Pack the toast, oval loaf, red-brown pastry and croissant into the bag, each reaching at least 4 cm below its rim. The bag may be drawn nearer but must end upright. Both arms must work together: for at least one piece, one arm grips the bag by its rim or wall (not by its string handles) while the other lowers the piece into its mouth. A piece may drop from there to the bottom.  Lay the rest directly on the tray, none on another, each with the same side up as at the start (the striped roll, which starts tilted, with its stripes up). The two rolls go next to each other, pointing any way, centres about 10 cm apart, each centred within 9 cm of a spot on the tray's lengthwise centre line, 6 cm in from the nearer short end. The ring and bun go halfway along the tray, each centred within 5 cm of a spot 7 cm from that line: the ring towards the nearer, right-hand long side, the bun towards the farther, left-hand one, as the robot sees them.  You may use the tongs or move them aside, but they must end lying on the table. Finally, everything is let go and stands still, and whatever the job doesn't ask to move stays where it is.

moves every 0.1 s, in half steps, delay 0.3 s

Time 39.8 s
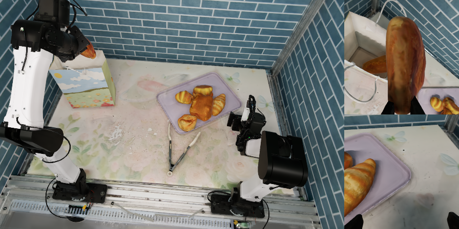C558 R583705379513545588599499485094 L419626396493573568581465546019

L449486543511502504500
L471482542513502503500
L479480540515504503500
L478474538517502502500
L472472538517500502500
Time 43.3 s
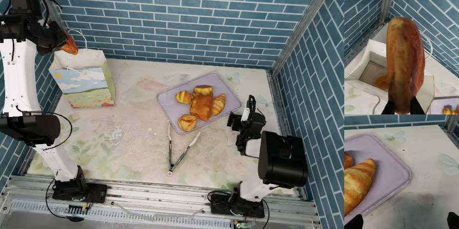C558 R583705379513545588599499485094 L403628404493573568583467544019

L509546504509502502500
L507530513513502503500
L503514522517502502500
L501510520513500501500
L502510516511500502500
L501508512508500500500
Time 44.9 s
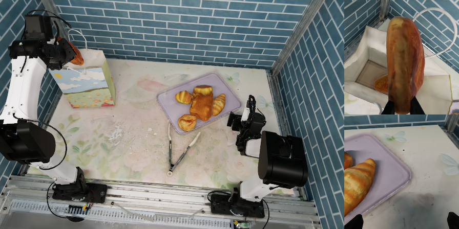C558 R583705379513545588599499485094 L403643404492571570584466543019

L502502500500502500508
L502504500
L502504500
L502504500
hold
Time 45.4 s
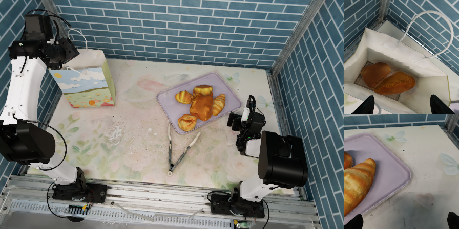C558 R583705379513545588599499485094 L403642404492570571584466542065

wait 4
R499482504487502507500 L486490503497504505500
R498462509473506515500 L470476505494508510500
R499442513464508521500 L446490513488518519495
R500442508459510524500 L424520518482524527495
R497488486456510523500 L437550513477524524493
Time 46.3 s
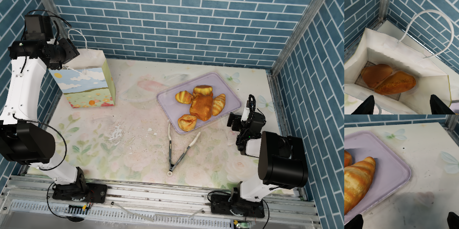C558 R584703380513549586599500485094 L403640404492569572585467540065

R493516473446510525500 L442564514473528525492
R491514471443510528500 L442554516474534527492
R491500481454508523500 L448538515481528523495
R487498489455510525500 L440540514481528523492
R480514484447510527500 L439546512479530525493
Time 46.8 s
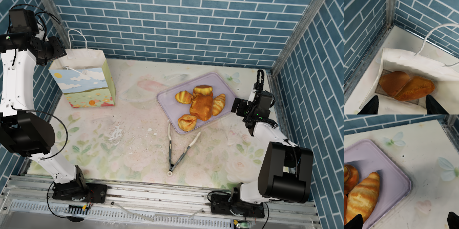C558 R585690385511564576597508479094 L390644408490574567594484531052

R471522492440510531500 L456536513482524519500
R463522499440510533500 L473530507486516512500
R452536497438510533494 L494520499490510502500
R445548495436512534494 L500512498494506499500
R437562496436512534493 L500512500493504498500
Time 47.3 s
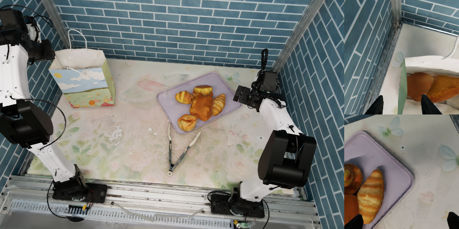C558 R584685390505581559594515471094 L380649410488577562598500518045

R434568499436512534500 L498512499493502498500
R449554485451510526500 L496512501
R453548483454510523500 L496514499
R456540480458510520500 L496510499
R455534494461508519500 L498504499
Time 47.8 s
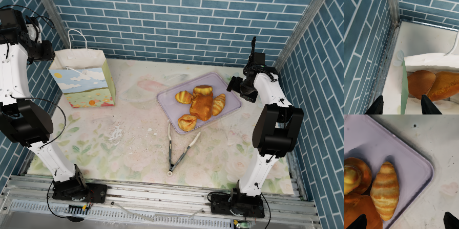C558 R575694399493594533589521460085 L380649410490578561599501515045

R458536487465506517500
R461536476465504517493 L500496502
R467528475468504514493
R473522480470504513500
R472522478472504513500
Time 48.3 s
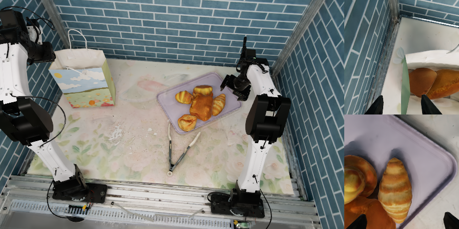C558 R570700402486597519586522453082 L380651410491580560599500515045

R472522476474502512500
R471524474474502510500
R472522476474502510500
R476520477476502510500
R479518472477500508500
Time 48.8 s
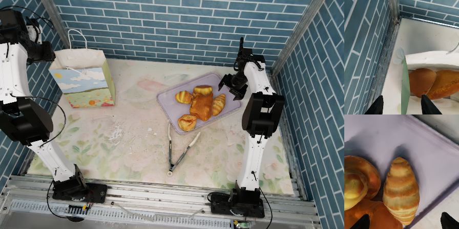C558 R567702404482597513584523450079 L380650410491579560599500515045

R484514467479500507500
R484510467481500507500
R485510471483500506500
R485510473485500506500
R488510476486500503500
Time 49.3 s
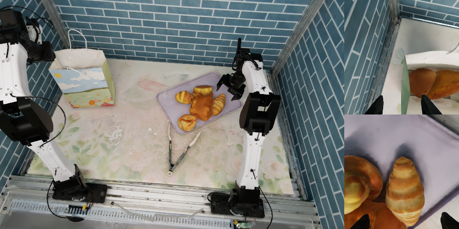C558 R566703404480597510583522449079 L380650410491579560599500515045

R491508480488500503500
R495506487492500502500
R499502494
hold
hold
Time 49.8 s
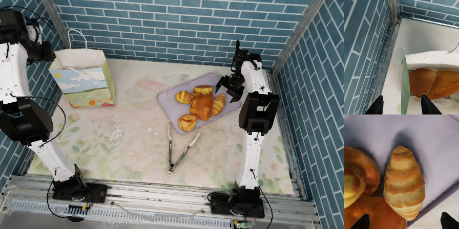C558 R564705401477597503582521447079 L380650410491579560599500515045

hold
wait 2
R497520503501498498500 L502516510502500500500
R493538506500494498500 L506532517504502499500
R493538504 L504532518
R491544504 L504526518
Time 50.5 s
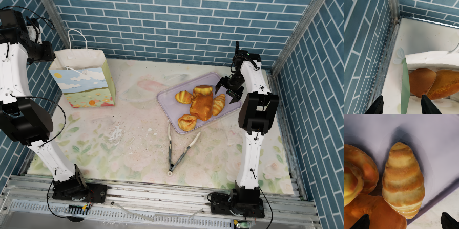C558 R564705401477597503582521447079 L380650410491579560599500515045

R492546502 L504510524508502500500
R494546501 L504516524506502501500
R497536503 L504516518
R497532503 L502518516
R497530503 L502520516
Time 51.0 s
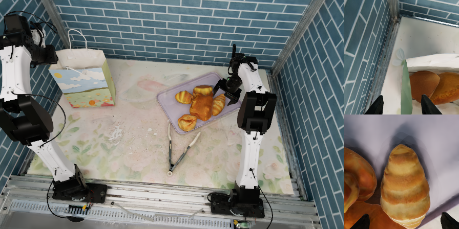C558 R562711401477597501583520448079 L379657413491579560599500515045

R496532499 L502522516
R496530501 L503524514
R496530501 L503526514
R496530501 L503524512
R497526497 L502518510
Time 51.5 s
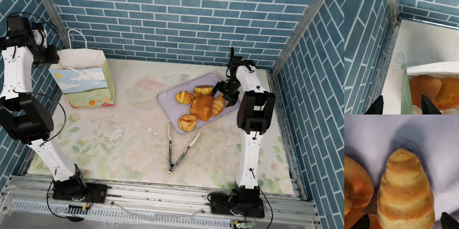C558 R562714402477597502583521449079 L379659416491578561599500515045

R499522496 L504514507
R499518496 L505510505
R500514498 L505508503
R499516496498500499491 L505510503500500498491
R499514496498500499491 L504510501500500498491
